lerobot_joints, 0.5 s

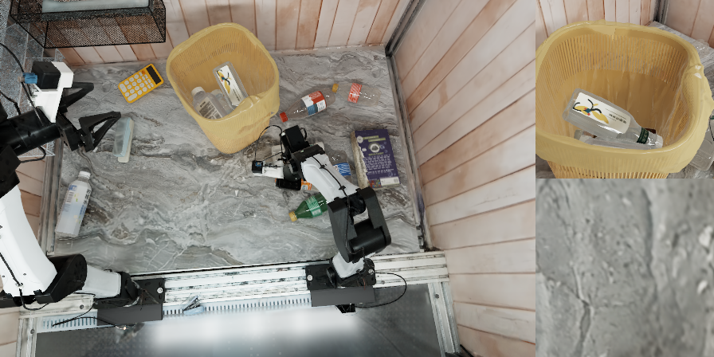R joints 18 101 59 -38 -16 -61, 300 -157 29, 5 33 -94, 99 -16 0, 41. L joints 1 98 140 -78 49 25, 350 187 488, 56 -73 -39, -78 -62 6, 80. Camera 21 -95 1075, 26 -2 -97, -8 -100 0
{"right_j1.pos": 18.0, "right_j2.pos": 101.5, "right_j3.pos": 58.9, "right_j4.pos": -38.0, "right_j5.pos": -16.4, "right_j6.pos": -61.5, "right_grip.pos": 44, "left_j1.pos": 1.1, "left_j2.pos": 97.6, "left_j3.pos": 139.9, "left_j4.pos": -78.1, "left_j5.pos": 48.6, "left_j6.pos": 24.7, "left_grip.pos": 84}

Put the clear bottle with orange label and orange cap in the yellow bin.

{"right_j1.pos": 18.4, "right_j2.pos": 102.4, "right_j3.pos": 59.1, "right_j4.pos": -37.0, "right_j5.pos": -16.3, "right_j6.pos": -60.5, "right_grip.pos": 7, "left_j1.pos": 1.1, "left_j2.pos": 97.6, "left_j3.pos": 139.9, "left_j4.pos": -78.1, "left_j5.pos": 48.6, "left_j6.pos": 24.7, "left_grip.pos": 85}
